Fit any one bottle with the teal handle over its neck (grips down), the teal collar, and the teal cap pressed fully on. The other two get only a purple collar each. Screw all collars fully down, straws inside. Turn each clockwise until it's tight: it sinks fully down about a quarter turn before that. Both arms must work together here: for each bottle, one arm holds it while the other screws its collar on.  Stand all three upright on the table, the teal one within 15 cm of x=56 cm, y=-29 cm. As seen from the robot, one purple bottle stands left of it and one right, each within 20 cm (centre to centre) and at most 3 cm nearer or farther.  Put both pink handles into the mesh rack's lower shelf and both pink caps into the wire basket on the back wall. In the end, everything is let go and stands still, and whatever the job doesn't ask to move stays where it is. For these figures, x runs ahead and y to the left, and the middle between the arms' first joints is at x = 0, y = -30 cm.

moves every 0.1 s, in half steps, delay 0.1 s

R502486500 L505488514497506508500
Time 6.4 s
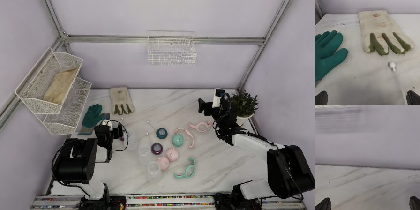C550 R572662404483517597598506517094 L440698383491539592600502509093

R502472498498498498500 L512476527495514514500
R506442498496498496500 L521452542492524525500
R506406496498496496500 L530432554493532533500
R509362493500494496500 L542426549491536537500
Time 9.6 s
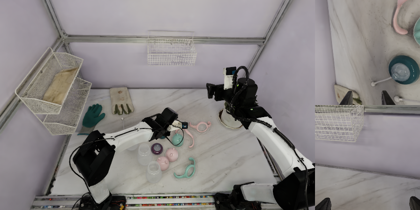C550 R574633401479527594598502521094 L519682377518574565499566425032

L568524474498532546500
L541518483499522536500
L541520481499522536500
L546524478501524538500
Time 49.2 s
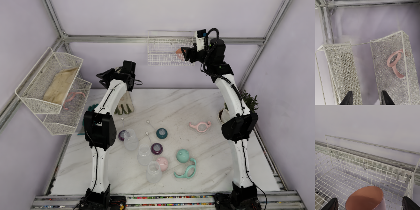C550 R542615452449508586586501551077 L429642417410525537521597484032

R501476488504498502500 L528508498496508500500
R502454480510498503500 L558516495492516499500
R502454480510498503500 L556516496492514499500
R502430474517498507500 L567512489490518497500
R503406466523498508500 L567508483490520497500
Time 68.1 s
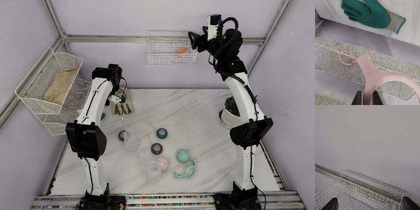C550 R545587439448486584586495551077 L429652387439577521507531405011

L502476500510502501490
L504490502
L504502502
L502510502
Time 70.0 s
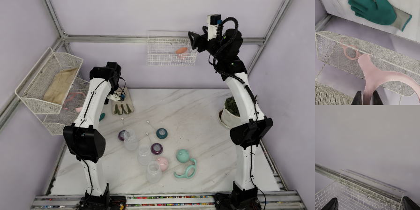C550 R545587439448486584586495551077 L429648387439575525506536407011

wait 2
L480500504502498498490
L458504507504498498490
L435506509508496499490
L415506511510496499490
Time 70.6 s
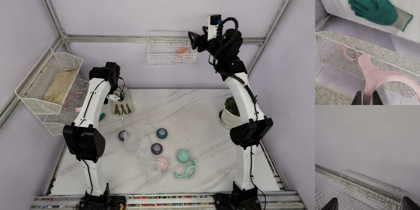C550 R545587439448486584586495551077 L427650388438575524507536407011

L410490507516498501490
L414474509522500502490
L426474504517504507490
L432482503511504511490
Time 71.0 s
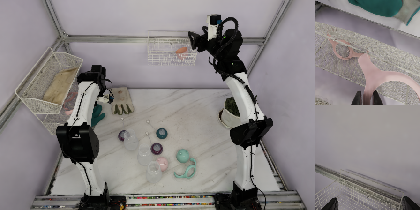C550 R545587439448486584586495551077 L412655388437574522511536407011

L444498500499506516490
L448506496491506519490
L449506490488506521490
L447504486486504523490
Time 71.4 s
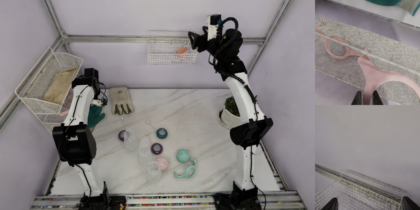C550 R545587439448486584586495551077 L404659388433572520507533406011

L446506482484504521490
L448504482484504521490
L452504482485502519490
L459504483485502519490
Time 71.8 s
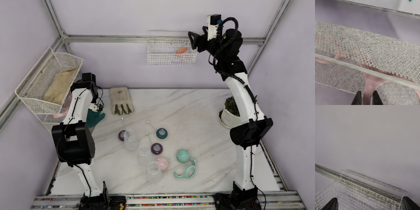C550 R545587439448486584586495551077 L398664385428568514503523403011

L467496487491502515490
L469494488491500513490
L471494488493500511490
L473496486493500511490
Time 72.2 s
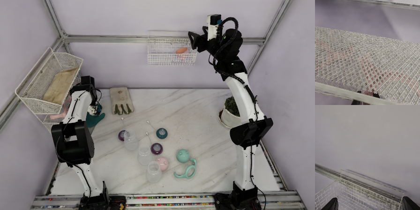C550 R545587439448486584586495551077 L395666384425565511501517401011

L475500486491500511490
L475500486491500511490
L475496488493500511490
L475498486493498509490
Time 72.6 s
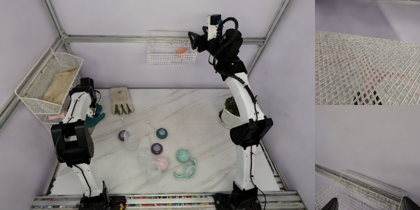C550 R545587439448486584586495551077 L393668383423563508499513401011

L479494490494498506490
L483492491496498506490
L485492493
L487492493
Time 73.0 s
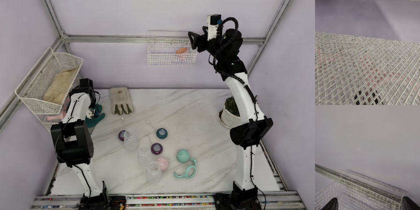C550 R545587439448486584586495551077 L392668382422562507499511401011

L487494493
L487494493
L490496495
L492496495
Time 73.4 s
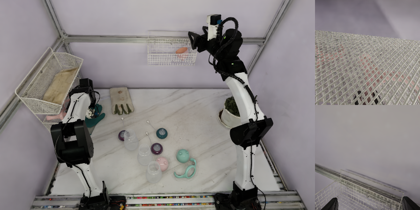C550 R545587439448486584586495551077 L391668382421561507499510401011

L492494495
L492494495500498502522
L492496495500498502522
L494496494500498502517
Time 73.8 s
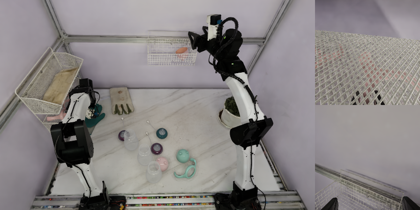C550 R545587439448486584586495551077 L390668381421561506500510400023

L504498502
L510498505
L510498505
L510498505
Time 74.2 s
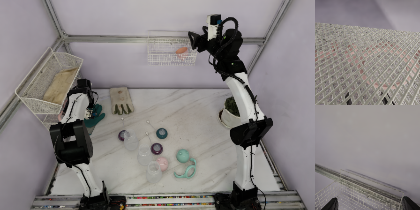C550 R545587439448486584586495551077 L389668380420560505501509400031

L508498503
L506498504
L506498504
L504498502
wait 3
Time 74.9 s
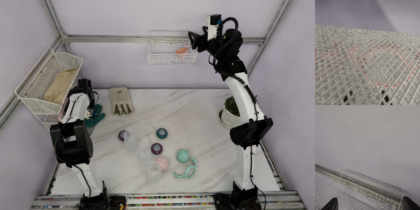C550 R545587439448486584586495551077 L389668381420560505500509400031

hold
R499510490500498498516 L514482503506500498500
R499522482500494496516 L529468506510500495500
R501540462499490492510 L541450517521500488500
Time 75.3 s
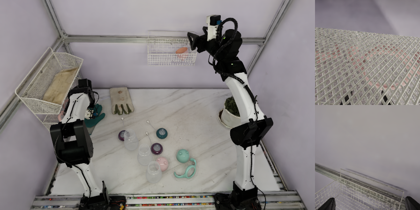C550 R545590439448488585585495552087 L390668381421561506500509400031

R503528438507488491500 L548440522531498483500
R507492435515490493500 L535452515527496486500
R511476431520488494500 L533462511525496484500
R513486431520486494500 L533470511523496482500
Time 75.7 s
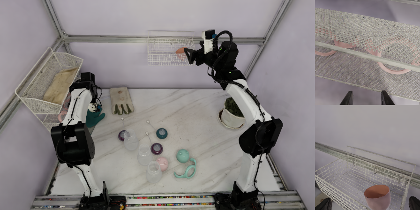C550 R544604434443498582582495557092 L397660385425564514501523403031

R512520427513484491500 L537468517526496480500
R508510445511488493500 L527472514521498484500
R504512448511486493500 L531474512521498484500
R505516441511484491500 L535474509519498484500
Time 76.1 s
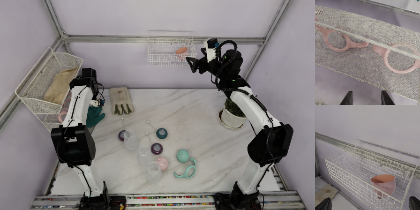C550 R546609426438499578578491562092 L402656387430568521504533406031

R508534429509484489500 L543466513523498482500
R507518441511486491500 L535468511519498486500
R505516439513486493500 L541474507513498489500
R505522439511484491500 L548482502505498490500
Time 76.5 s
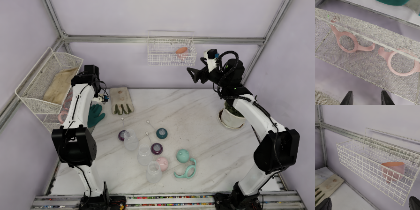C550 R547618418433503574573488567092 L408652389435571526507540409031

R507540431509482489500 L560486503501500492500
R506524445509486491500 L548496502497498492500
R503526444511484491500 L546512498492498495500
R501532442511484491500 L548522494488496495500
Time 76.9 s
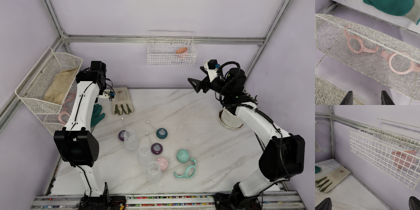C550 R548627410428506569568485572092 L417647389438572531507544410031

R505548433509482491500 L558522493486498495500
R504532448509486493500 L546518496490498497500
R504532450509486493500 L543522483491494493538
R502534446511484491500 L542530469491490487538
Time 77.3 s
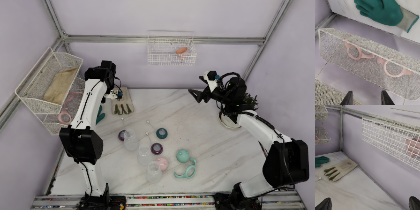C550 R548636402424510564562483577092 L427647388441575529507540409041

R503548438511482489500 L549534460493490483520
R502536448509484491500 L543530466493492485500
R502536450509484493500 L547530458494490478500
R502542446511484493500 L546526450496486474500
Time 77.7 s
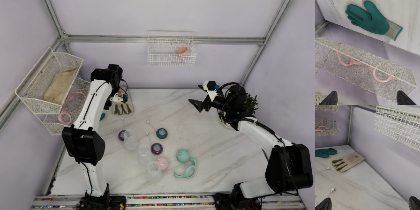C550 R549645395420513558555480581092 L434651384445580525512537408069

R503554438509482491500 L553528440498484470500
R502540448509484493500 L544524450498488476500
R502536450511484493500 L548524450498488474500
R501540444511484493500 L552528450498486472500
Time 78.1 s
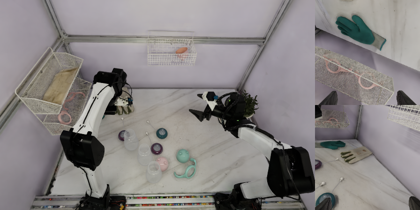C550 R549655388416516553549478584092 L441653377454586522521535409069

R503554434509482493500 L560532445495486468500
R502540448508484495500 L549526456496488474500
R502532454510486495500 L551524456496486474500
R500528454510486497500 L558526449496484470500
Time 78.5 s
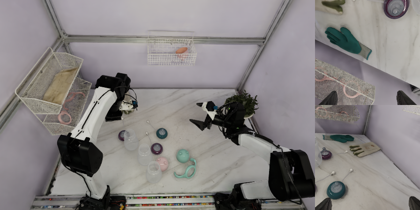C550 R550664380414518547543476587092 L450656370465592520530531410069

R502534448510486495500 L566530443493484468500
R501522460508488497500 L571528438495484464500
R500506476508492499500 L571528440495484464500
R501494486508494501500 L572528442495482464500
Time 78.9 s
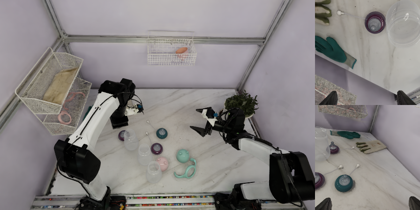C550 R550669375412519543538474589092 L459660361477596517539525411069

R501496488504496502500 L576528446495482464500
R501498488 L576528448497482462500
R501500488 L578528448497482462500
R501500490 L578526450497480462500
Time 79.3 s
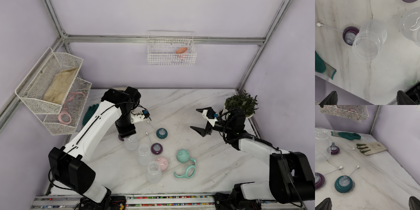C550 R550669374411518542537472589092 L470663351492599514548516414069

R502498494 L575524456497480464500
L565522465497482468500
L556520471498484472500
L541514485500488480500
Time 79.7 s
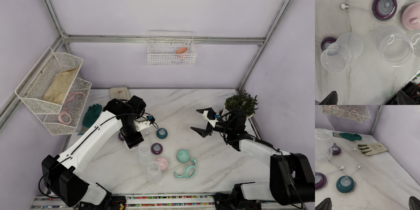C550 R550668373411518542536472589092 L479666343507599512556507417069

L535512489501490482500
L531510491499492484500
L529512490499492486500
L525510490499494488500
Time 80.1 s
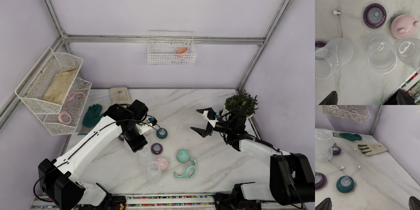C550 R550668373411518542536472589092 L484667340514598513560502420069

L523510490499494488500
L521510492499496490500
L521510492499496490500
L522510494499498490500
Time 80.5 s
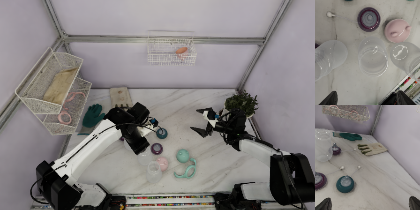C550 R550668373411518542536472589092 L486668338517598513562499422069

L516508497499498492500
L512506501500498494500
L508506503
L508508503
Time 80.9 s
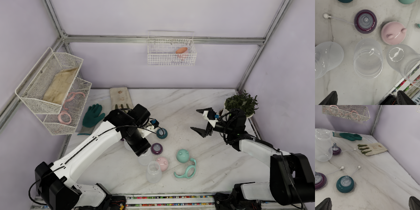C550 R550668373411518542536472589092 L488668337520597513563498422069

L506508504
L506508504
L504506502
L504504502
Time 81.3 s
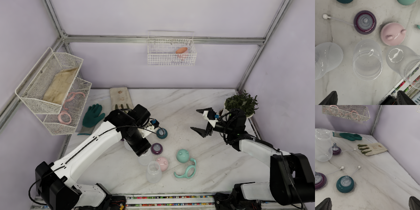C550 R550668373411518542536472589092 L488669337521597513563497423069

hold
hold
hold
hold
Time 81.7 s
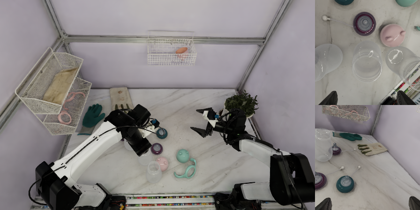C550 R550668373411518542536472589092 L489669337521597513563497422069

hold
L504514504
L509530507
L513542511
L515542515
L517538517
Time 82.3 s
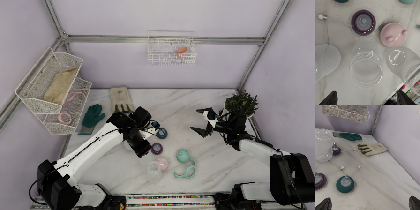C550 R550668373411518542536472589092 L489674337521597512563496422069

L515528517
L513522515
L509518513
L507520511
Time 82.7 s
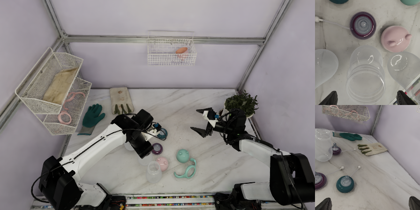C550 R550668373411518542536472589092 L491678338521597512563496422069

L507520509
L505516508
L505514508
L504516506
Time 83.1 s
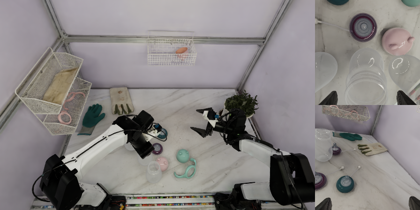C550 R550668373411518542536472589092 L492681339522597513563496422069

L504514506
L502510504
L502506504500498502495
L500504504500498502495
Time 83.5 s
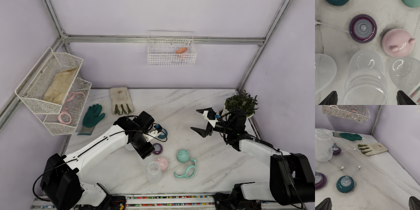C550 R550668373411518542536472589092 L492682340522597513563496422069

L500504502500500502490
L498504502500500502490
L498504502500500502490
L498504502500500502490
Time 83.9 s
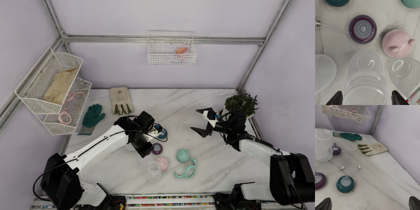C550 R550668373411518542536472589092 L493682340522597513563496422055

L498502502500500502490
L498502502500500502490
L498500500500500502490
L498500500500500500495
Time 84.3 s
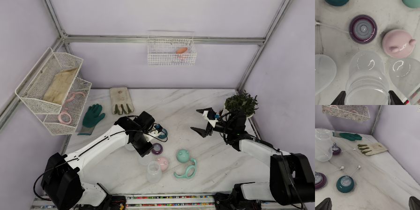C550 R550668373411518542536472589092 L493682340522597513563496422048

L498500500500500500495
L500500500500500500495
L498500500500500500505
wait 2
L500484500
L500466500
L500436500
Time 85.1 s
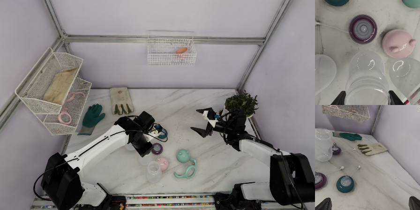C550 R550668373411518542536472589092 L492682340521597513563496422048

L502408502
L509394509504502496500
L511398511502504494500
L524426524501508488500
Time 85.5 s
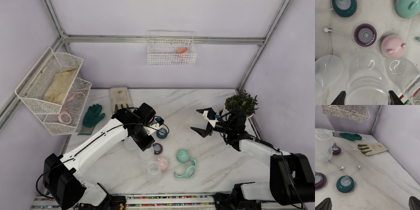C550 R550668373411518542536472589092 L494669342523596516563498422048

L539450535501512482500
L548468544502514476500
L558470553504516472500
L569462563509518465500
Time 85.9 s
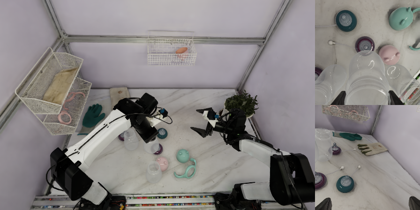C550 R550668373411518542536472589092 L499663348529595514559494420048

L578454570513518461500
L563458555513514467500
L563458555513514465500
L567456559513516463500
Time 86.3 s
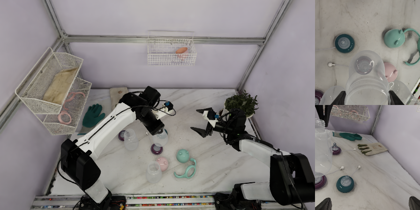C550 R550668373411518542536472589092 L508662356541590514553488416048

L576454574515518461500
L563458561513514467500
L565456559515516465500
L564452553515516465500
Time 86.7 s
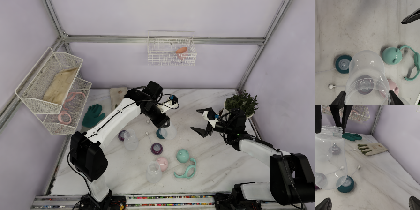C550 R550668373411518542536472589092 L516661365553584513547484413048

L567450557515516463500
L560452553513514465500
L545456540512512471500
L541454531512510475500
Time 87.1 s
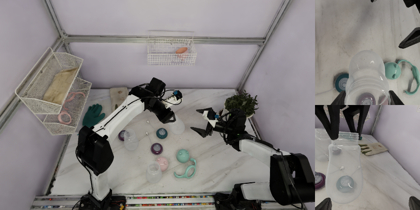C550 R550668373411518542536472589092 L524660371562577512540482410048

L538454525512510477500
L536454523510510477500
L536458521510510479500
L533462517508508479500
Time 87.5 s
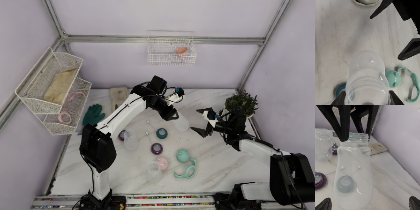C550 R550668373411518542536472589092 L527658374567573512537481409048

L531462516509508481500
L531460516509508481500
L533460515509508481500
L529462512509508481500
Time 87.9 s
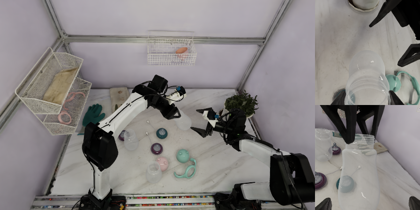C550 R550668373411518542536472589092 L530657376570571511535480408048

L523464508507506483500
L519464507507506485500
L516466505505506488500
L516468505505504488500
